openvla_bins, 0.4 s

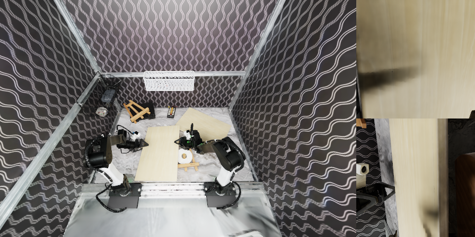R -6 193 927, -82 8 57, 49 61 62, 40. L -269 222 935, 74 26 62, 66 -46 -60, 93. Camera 911, 0 -63 -78

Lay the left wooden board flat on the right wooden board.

123 119 125 131 123 143 39 126 128 128 128 138 120 252
